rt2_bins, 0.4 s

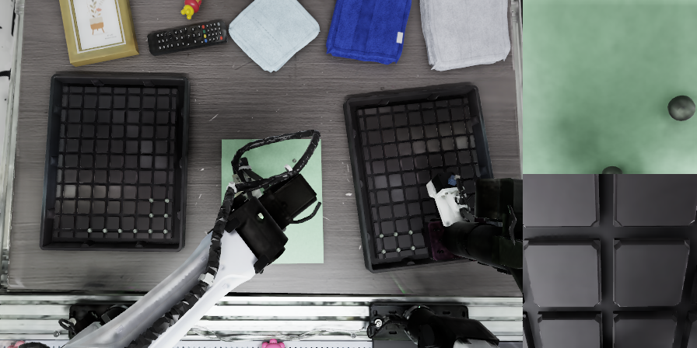R 184 -324 33, -1 -1 -100, 12 -99 0, 7. L 212 33 17, -1 1 -100, 26 -97 -1, 20. Camera 259 27 609, 7 -1 -100, 1 -100 1

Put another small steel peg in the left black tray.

0 128 128 128 127 128 128 200 127 128 128 129 128 128 255
